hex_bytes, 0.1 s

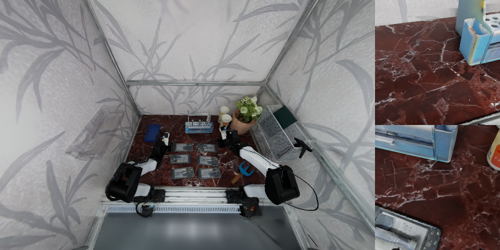R 258 761 473, -19 71 68, 96 0 26, 60. L -144 773 475, 25 37 89, 96 -1 -27, 58. Camera 895, 0 77 63, 100 0 0

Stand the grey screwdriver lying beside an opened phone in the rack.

8008008008008008005E18047FC7FE80080B803608
